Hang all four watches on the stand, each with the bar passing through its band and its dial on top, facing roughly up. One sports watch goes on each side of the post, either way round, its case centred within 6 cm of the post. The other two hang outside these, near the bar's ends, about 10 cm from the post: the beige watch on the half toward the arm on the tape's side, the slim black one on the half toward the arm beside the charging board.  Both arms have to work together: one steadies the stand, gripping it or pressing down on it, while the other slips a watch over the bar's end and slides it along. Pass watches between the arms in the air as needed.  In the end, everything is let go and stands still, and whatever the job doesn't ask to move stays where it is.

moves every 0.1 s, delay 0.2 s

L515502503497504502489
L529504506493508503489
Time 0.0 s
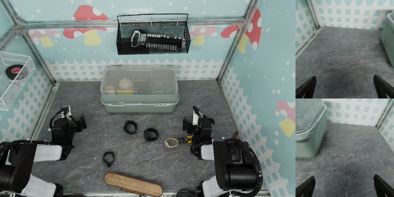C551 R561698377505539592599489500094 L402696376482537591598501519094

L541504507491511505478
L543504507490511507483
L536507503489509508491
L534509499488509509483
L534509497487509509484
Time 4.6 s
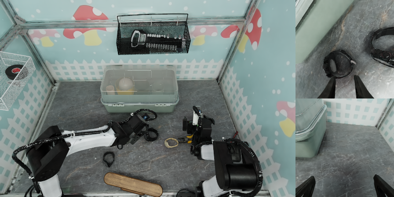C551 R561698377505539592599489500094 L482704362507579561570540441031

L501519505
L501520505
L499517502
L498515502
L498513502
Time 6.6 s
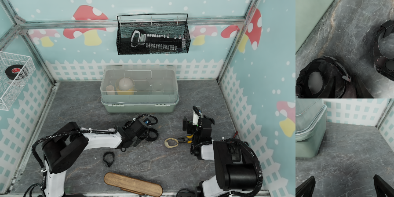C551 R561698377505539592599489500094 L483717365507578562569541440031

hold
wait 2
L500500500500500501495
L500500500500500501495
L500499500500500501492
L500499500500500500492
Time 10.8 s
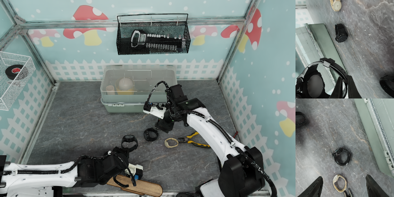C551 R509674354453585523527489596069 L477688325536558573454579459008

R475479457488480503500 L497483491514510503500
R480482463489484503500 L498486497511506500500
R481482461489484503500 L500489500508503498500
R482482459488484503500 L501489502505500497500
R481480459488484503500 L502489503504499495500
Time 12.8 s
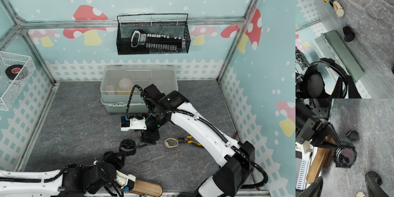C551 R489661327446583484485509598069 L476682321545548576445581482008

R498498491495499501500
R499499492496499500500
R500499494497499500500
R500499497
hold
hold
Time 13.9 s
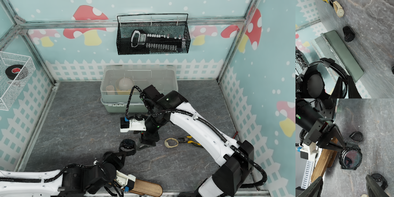C551 R489661324446582480483514598069 L476682321545548576445581482008

R495504504495504497500
R491509507490507494500
R487515507485510491500
R488519503482511490500
R493513499486508493500
R494510497488508494500
R495507495489507495500
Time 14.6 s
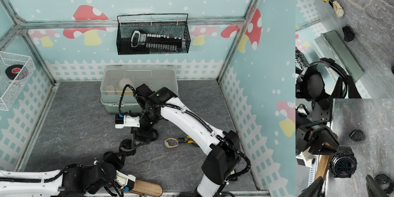C551 R484666328451583473494528596069 L476682321545548576445581482008

R493508495489507495500
R495508496491505496500
R496508496494504497500
R497506496497502498500
R496507496
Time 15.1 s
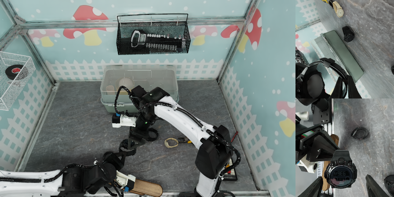C551 R482669327453582467502538593069 L476682321545548575445581481008

R496509496
R496512496
R498512497
R499510498
R500507500
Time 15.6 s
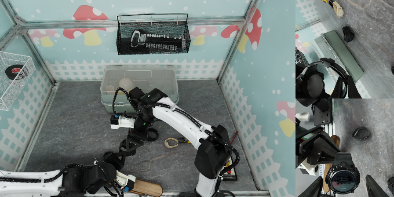C551 R481670325454582467503539592069 L476682321545548575445581481008

R500506499
R500507499
R500506499
R500503499
hold
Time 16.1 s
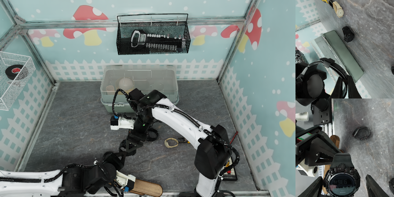C551 R481672325454582466503539592069 L476682321545548575445581481008

hold
hold
R501501500500500500495
R501501500500500500495
R500500500500500500490
R500499501500500500490
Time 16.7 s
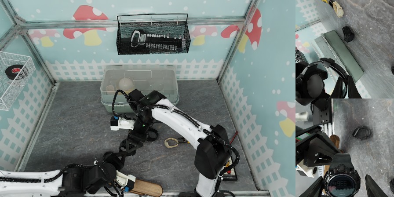C551 R481672325454582466503540592063 L476682321545548575445581481008

R500499501500500500490
R500499501500500500490
R501500502501501500490
R501500502501501500490
R501500502501500500495
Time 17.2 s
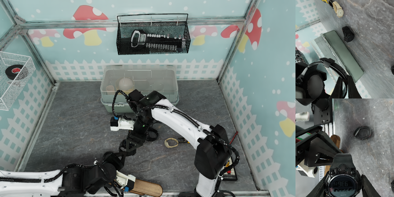C551 R480672325454582465503540591053 L476682321545548575445581481008

R501500502501500500495
R500500502501500500495 L501500500500500500514
R500500501501500500505 L501500500500500500511
L500500500500500500507
hold
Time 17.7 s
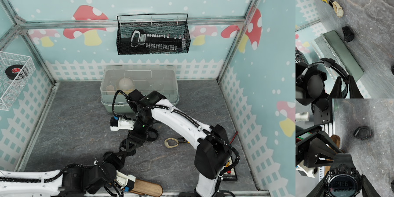C551 R480672325454582466503540592053 L476682321545548575445581481020

hold
hold
R507503502501498500500 L494495490498500499500
R514508504501495499500 L488489481496500499500
R519506490502490499500 L484490482489500497500
R521503477503485498500 L481493490482500496500
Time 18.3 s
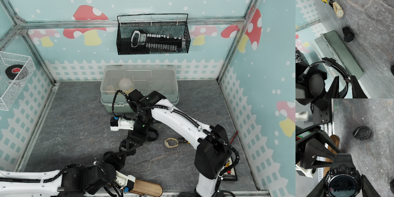C551 R482673326454582466501539592053 L475680317548549573446582481020

R521498465504482498500 L483502497477500496511
R520490460505482499500 L485509497473502496511
R521487459506482500500 L488513493471504496515
R523489461505482499500 L489514489470505495509
R525493462504482498500 L490513484470505494513
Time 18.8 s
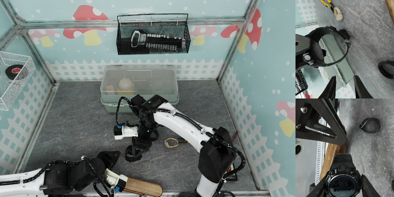C551 R487674317462585463487535593053 L468680318550560562453579461033

R525495463504482498500 L490512480470505494509
R527497464504481498500 L490511477469505494514
R528496464505480498500 L489510476469504493509
R529497466506479498500 L489509474469503492513
R530498466506479499500 L490509471469502492509
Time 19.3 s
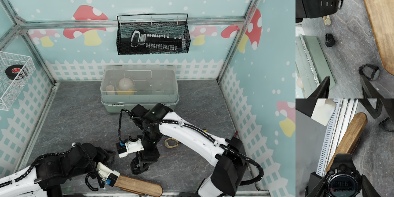C551 R495673305471587461467529590053 L462684316555573540460566436054

R532501468506478499500 L491508470469501491513
R533502470506477499500 L490509469469500491509
R534504472507476499500 L491509469469499490510
R534505473508475499500 L491509467469499490506
R536508475509474500500 L496512468471499490500
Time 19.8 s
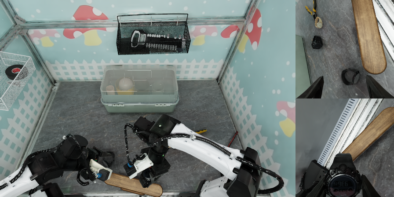C551 R504674294481591463444521580053 L457686310563575520471547417072

R536509478509474500500 L499513470473499490500
R537512482510474500500 L504516475478500492500
R536514485511473499500 L507516481484500494500
R536518489512473499500 L508509488490501495500
R535520493512474500500 L507503493494501496500
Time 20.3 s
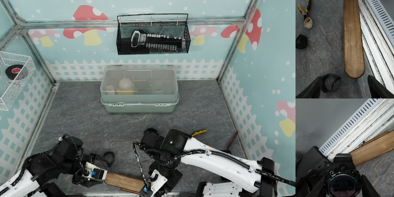C551 R515679286489595469422511561053 L455692303570572505479527406075

R532522498513475500500 L506498495496502496500
R526521500513477501500 L504499494496502497500
R519517502511480501500 L503500494496503498500
R511516504508485500500 L502501494496503499500
R505515505506489500500 L502502495497502499500
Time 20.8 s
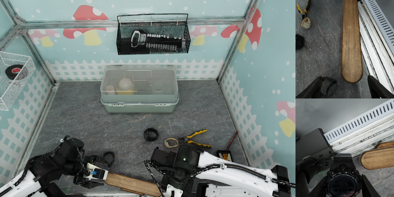C551 R527687283496598482407503536053 L457692302572570503480524405075

R502515504505491500500 L501501496
R501513503504493500500 L500500498
R501511503504494500500
R501509502503494500500
R502509502503494500500
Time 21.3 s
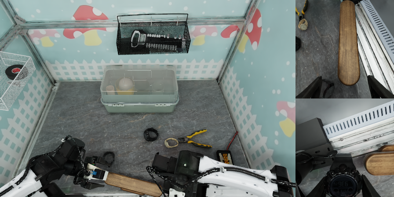C551 R527693285497599486404501528053 L457693301572569500479522405075

R502510502503495500500
R503508501502496499500
R503504500502497499500
R503501500501497499500
R504501500
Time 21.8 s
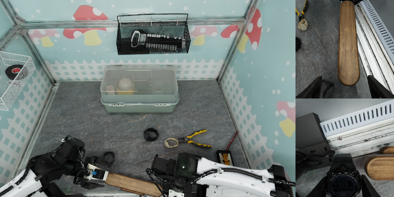C551 R526695285497599488403500525053 L457693301572569500479522405075

R504501500
R504501500
R504501499
R504501499
R504501499
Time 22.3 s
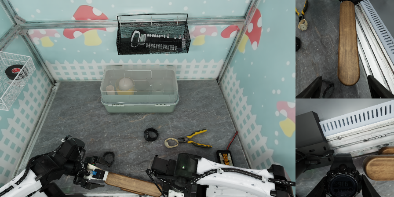C551 R526695286497599489403499523053 L457693301572569500479522405075

R503500499
R503500499
R502500499
hold
hold
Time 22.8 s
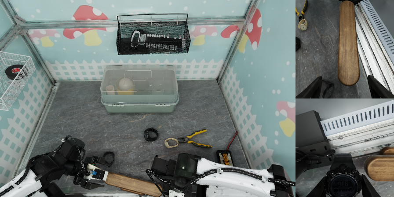C551 R527696285498599489403500523053 L457693301572569500479522405075

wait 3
R499502500500500502500 L503507500500500501495
R498505501500500503500 L505514500500500501495
R495506501500500505500 L508520501500500501494
R489505503500501507500 L509523504
R485503503500501507500 L512521506502497500500
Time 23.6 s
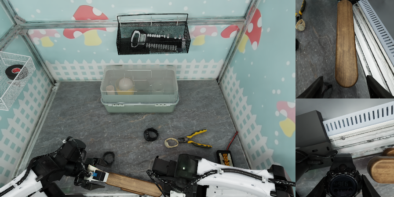C551 R528697285498599489402501522053 L458697300571570497476520405070

R483502504500501506500 L513519507503497499500
R485500503499501505500 L511511509503497498495
R488500502499501504500 L508504510503496498495
R490499501499501504500 L506499509503497497495
R491498501499501504500 L504499507502497498500
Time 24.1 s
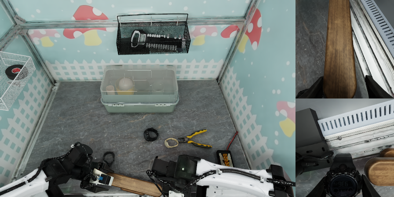C551 R526698286496599490402498521053 L460703300570571497476519405065

R491498500499501503500 L503499505
R492498500499501503500 L502500504
R493498500499501503500 L502501503
R494498500499501503500 L501501502
R495498500 L500501501500500500495
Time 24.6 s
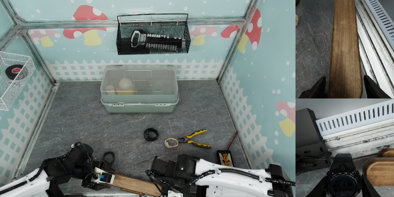C551 R525698286495599489402497522053 L461703301571570500479521405063

R497498500 L500500500501500500495
R498498501 L500500500500501500490
L500500500500500500490
L500500500500500500490
L500499499500501500490
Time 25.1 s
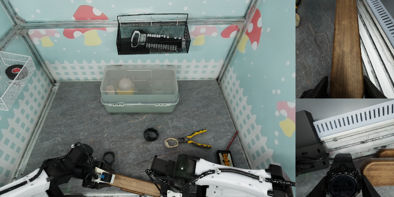C551 R524698286493599488403496523053 L462703301571570500479522405051

L500500500500501500495
L500500499500501500495
R489500502 L500499499500501500495
R477500505 L500499499500501500505
R466500508
